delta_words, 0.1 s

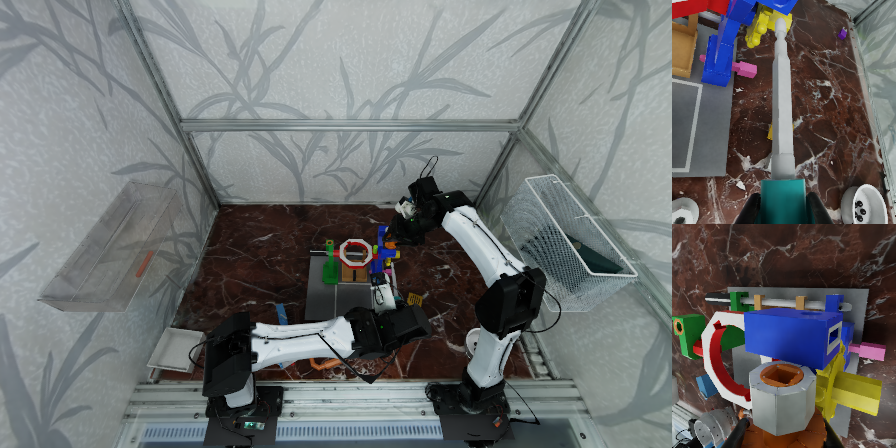R 169 680 501, -49 85 17, 87 50 -1, 37. L 162 701 304, 38 61 70, 87 -50 -4, 23. Camera 894, 0 77 64, 100 0 0

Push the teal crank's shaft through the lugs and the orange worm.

R right 3 down 7 away 9 tipaway 1 cw 1 close 37 L right 0 tipaway 0 close 23
